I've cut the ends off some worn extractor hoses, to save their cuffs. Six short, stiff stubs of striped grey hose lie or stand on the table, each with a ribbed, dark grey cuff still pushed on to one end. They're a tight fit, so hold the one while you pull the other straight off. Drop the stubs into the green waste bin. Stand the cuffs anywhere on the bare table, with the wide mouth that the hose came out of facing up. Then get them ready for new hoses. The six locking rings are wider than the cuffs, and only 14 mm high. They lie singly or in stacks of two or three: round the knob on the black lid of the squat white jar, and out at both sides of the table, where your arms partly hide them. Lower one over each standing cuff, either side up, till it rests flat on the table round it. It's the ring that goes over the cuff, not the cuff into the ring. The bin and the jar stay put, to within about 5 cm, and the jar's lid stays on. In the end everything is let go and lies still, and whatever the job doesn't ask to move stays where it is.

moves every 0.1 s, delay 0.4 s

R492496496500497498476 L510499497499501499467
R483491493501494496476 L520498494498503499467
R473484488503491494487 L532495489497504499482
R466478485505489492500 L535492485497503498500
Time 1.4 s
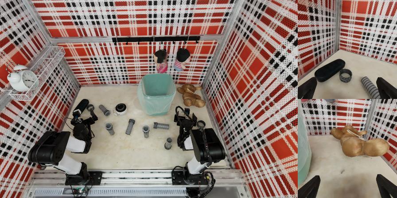C551 R559701380524520595597491478096 L386688375463499593592490537095

R470479486505491492500 L531495485496502499500
R472480486505492491500 L529501484493500500500
R474481485505493490500 L529506483491500501500
R472481484506492489500 L532506482490500501500
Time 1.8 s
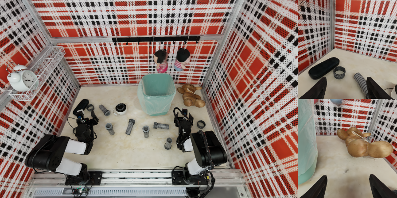C551 R553698378518518597598488484072 L394686374469500595595489531063

R482485488505495491500 L519504487493498501500
R482486489506495491500 L518503488493498502500
R480483488507494491500 L523500488493499502500
R474479486509492491500 L532496486493501501500
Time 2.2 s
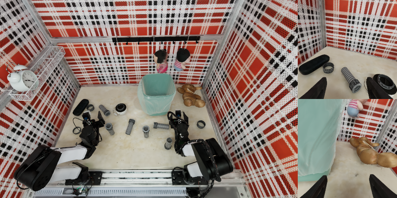C551 R542692374506510599598481496072 L408684369476503597597490524063

R473474485511490490500 L534495485493501501500
R472475484512490489500 L531500484492500502500
R477479486511491490500 L523504485492499503500
R475480485511490489500 L523505484491500503500
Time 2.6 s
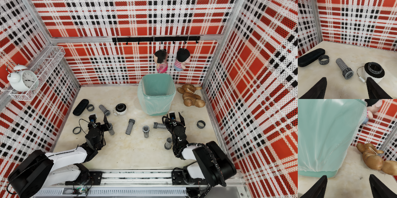C551 R534689370497507600596472504072 L418686364480511597598494520063

R473478484512488488500 L525506484491501504500
R478481486510490491500 L520503487493501503500
R477481485511488490500 L519507488492501503500
R475483484511486489500 L520511486490502504500
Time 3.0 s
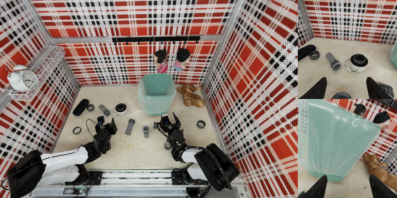C551 R524684366486500599591461513072 L431686359487518598599497514063

R470483481512483486500 L526512485489504503500
R468482480513481485500 L527513484488506503500
R470484479513481485500 L522516486487505502500
R470488479513480484500 L521518487486506502500
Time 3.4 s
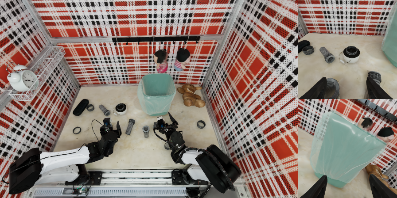C551 R516680362473494596583448520072 L440689354492527596600501508063

R471491480512480483500 L520520489485507501500
R472494480511479483500 L519520490484508500500
R474494482511480483500 L516521492483509499500
R474493483512479484500 L515521493482509499500
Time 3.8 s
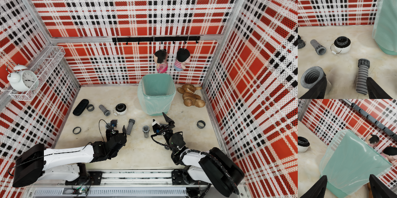C551 R509676358457488590572436527072 L448693350498537593600504501063

R476492486513480484500 L512521497481509499500
R476490487514479485500 L509520500480508499500
R477488488515479487500 L506518503481509501500
R477489490516479488500 L506516504482510502500
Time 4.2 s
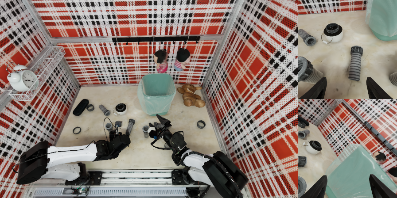C551 R501675352438489578555423532072 L454700347505551586600504492063

R479491494513484491500 L507514505486509503500
R482493498509488494500 L507511505491508503500
R487491499507493498500 L507506504495506502500
R489489502506496500500 L506503505497504501500
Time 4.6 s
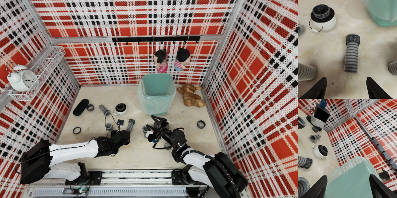C551 R495674349423490564537413531072 L455706347510566575599500486063

R490489503505498501500 L506501508
R491488505504499501500 L506500510
R492487504504499502500 L507498511
R492488504504499502500 L507496511
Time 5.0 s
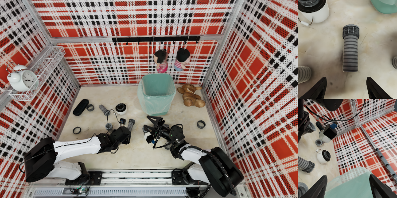C551 R490674349416493554527408529072 L455712348513574566598502480063

R494491503503500501500 L507494510503501498500
R495491502503500501500 L507493509503500498500
R497489502503500502500 L506493507502500498500
R498490502503501502500 L505494507
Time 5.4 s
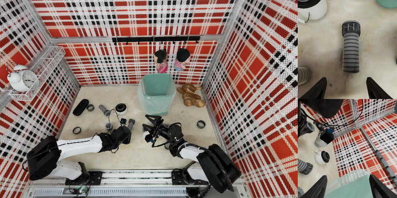C551 R488674350415492553526408528072 L455714349512576564598503479063

R498490502502501502500 L505493506
R498491502 L505493507
R499492502 L504494506
R500495502 L502496504
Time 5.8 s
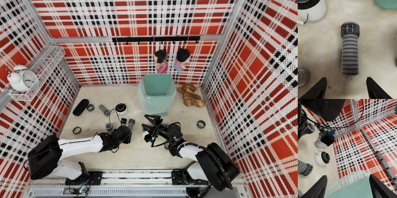C551 R488674350415492552526408528072 L456714349513575565598502479063

R500497501
R500498500
hold
hold
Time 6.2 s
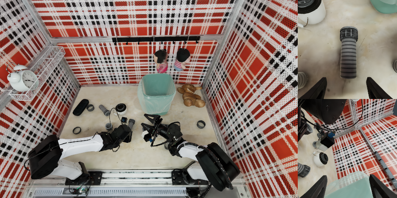C551 R487672351415491552527407527072 L457713351513574566598501479063

hold
L501503502
L502505505
L503509509
L505511512
L507511514
L509511515
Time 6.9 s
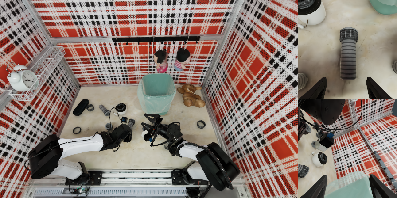C551 R487671351416490553527407526072 L457713351513574566598501479063

L509509515
L509508514
L507508513
L506508512
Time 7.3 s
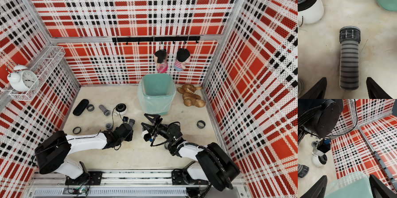C551 R487671351416490553527407526072 L458718355512575565598503479063

L505505508
L505504508
L505503507
L504504507
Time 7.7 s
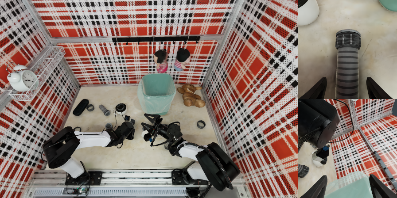C551 R487671351416490553528408526072 L459722359512575565598502479063

L502505506
L502505506
L503505505
L503504505
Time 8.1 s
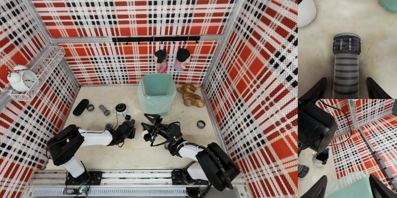C551 R487671351416490553528408526072 L460723361513575565598501479063

L503504504
L501503503
L500503501
L500503499
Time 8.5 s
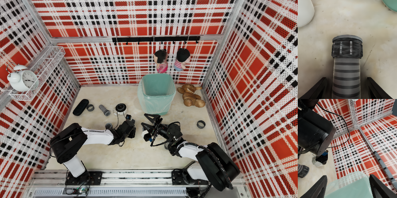C551 R487671351416490553528408526072 L460725363513575565598501479063

L500503499
L500503499
L499503499
L499503498
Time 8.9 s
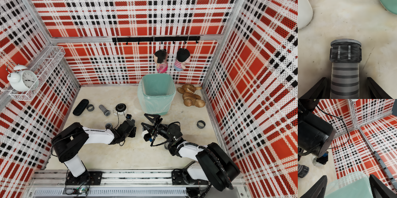C551 R487671351416490553528408526072 L461725364514574566598501479063

L499503498
L499503498
L499503498
L499503498
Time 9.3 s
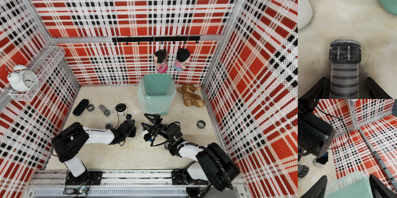C551 R487671351416490553528408526072 L461725364514574566598500479063

L499502498
L498503498
L498503498
L498502498
L498502498
L498502498
L499502498
L499502498
L498502498
L499502498
L499502498
L499502498
L499502498
L498502498
L498502498500500501460
L498502498500500501460
L498502498500500501460
L498502499500500501466
L498502499500499501466
L498502499500499501466
L498492499
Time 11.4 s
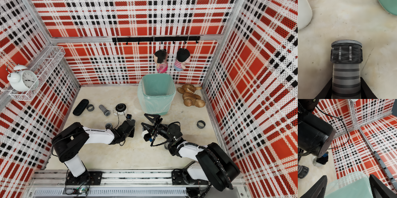C551 R487671351416490553528408526072 L461725364514573566598500479035

L497483499
L499467497498500499490
L502451496497501497490
L511437494497502493490
L520426494498502488490
L523427492497502486490
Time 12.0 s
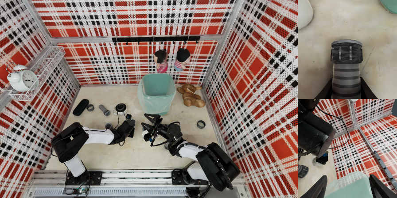C551 R487671351416490553528408526072 L460725363513575565598502479035

L521434488495503487490
L519441487494503488490
L517443488493502488490
L517442489494502487490
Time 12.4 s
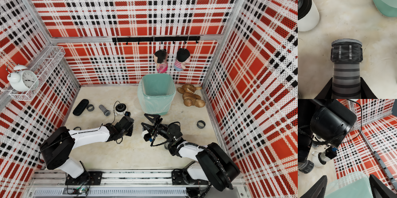C551 R487671351416490553528408526072 L460713360514580559597499478035

L516442490494502486490
L515443491494503486490
L514445492494503486490
L514447493494503485490
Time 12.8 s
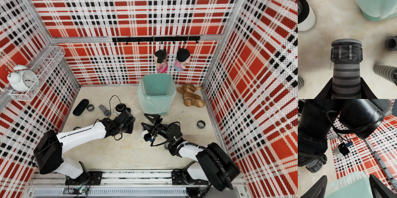C551 R487671351416490553528408526072 L464702355520584550597491476035

L512449495494502485490
L511452496494502485490
L511453496494502486490
L512457496493503486490
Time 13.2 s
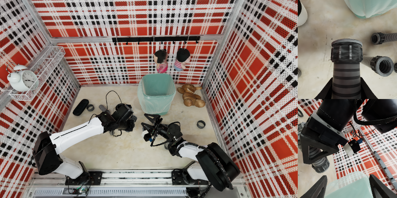C551 R487671351416490553528408526072 L468691351528588538595481475035

L512460497493503487490
L511464497493503487490
L511466497494503487490
L511466497495502487490
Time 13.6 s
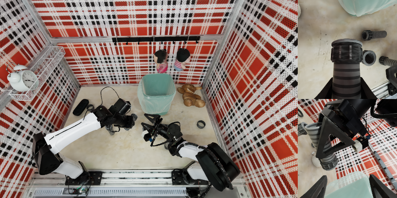C551 R487671351416490553528408526072 L469683349534589530593472477035

L512465498496502488490
L511467499497502489490
L510469501499502489490
L508474502501501491490
